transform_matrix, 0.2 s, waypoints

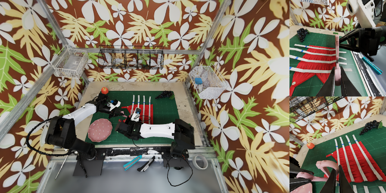R 236 -3 185, 93 -2 -37, -15 -93 -33, 9. L 244 83 176, -13 -94 -32, -98 7 19, 9. Camera -119 -60 880, 60 -3 -80, -2 -100 2
right matrix: 0.340 -0.152 0.928 0.236 -0.362 -0.932 -0.020 -0.003 0.868 -0.329 -0.372 0.185; gripper: 0.009
left matrix: 0.152 -0.980 -0.131 0.244 -0.342 0.072 -0.937 0.083 0.927 0.187 -0.324 0.176; gripper: 0.009

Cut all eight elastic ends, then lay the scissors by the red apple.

right matrix: 0.355 -0.133 0.926 0.234 -0.214 -0.975 -0.058 0.007 0.910 -0.178 -0.374 0.192; gripper: 0.000
left matrix: 0.130 -0.980 -0.148 0.240 -0.507 0.063 -0.860 0.065 0.852 0.187 -0.489 0.186; gripper: 0.000
